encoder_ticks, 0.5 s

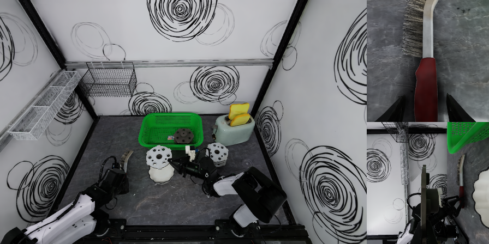R joints 39 86 20 66 -30 92, 240 1 183, 36 93 1, -1 1 -100, 6. L joints -27 46 13 -26 -19 -28, 197 265 24, 57 6 -82, 12 -99 0, 56. Camera -148 -69 882, 67 1 -74, 0 -100 -1
2490,3027,2279,2805,1711,3094,6,1739,2567,2192,1749,1836,1725,56

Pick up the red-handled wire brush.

2490,3027,2279,2801,1711,3093,0,1754,2601,2175,1799,1850,1741,56
